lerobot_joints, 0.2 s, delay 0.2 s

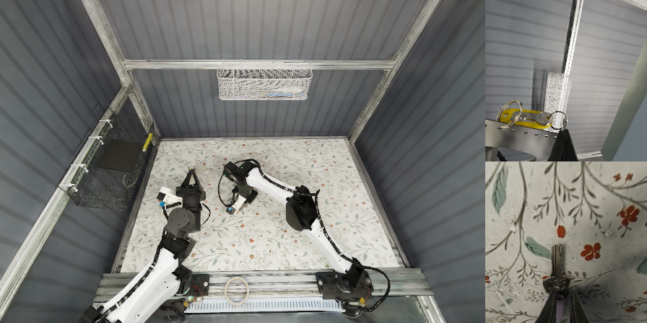R joints 48 149 138 -79 1 -95, 337 60 17, 0 -2 -100, 61 79 -1, 13. L joints -29 42 22 35 -33 -92, 295 247 318, 97 8 21, -22 16 96, 2. Camera -104 78 900, 61 -1 -79, -2 -100 0
{"right_j1.pos": 47.6, "right_j2.pos": 149.4, "right_j3.pos": 138.1, "right_j4.pos": -79.0, "right_j5.pos": 1.2, "right_j6.pos": -94.6, "right_grip.pos": 14, "left_j1.pos": -29.2, "left_j2.pos": 42.3, "left_j3.pos": 22.3, "left_j4.pos": 35.0, "left_j5.pos": -32.7, "left_j6.pos": -91.8, "left_grip.pos": 2}

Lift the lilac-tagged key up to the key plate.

{"right_j1.pos": 47.5, "right_j2.pos": 149.3, "right_j3.pos": 138.9, "right_j4.pos": -80.0, "right_j5.pos": 1.2, "right_j6.pos": -94.5, "right_grip.pos": 14, "left_j1.pos": -29.2, "left_j2.pos": 42.3, "left_j3.pos": 22.4, "left_j4.pos": 35.0, "left_j5.pos": -32.6, "left_j6.pos": -91.8, "left_grip.pos": 0}
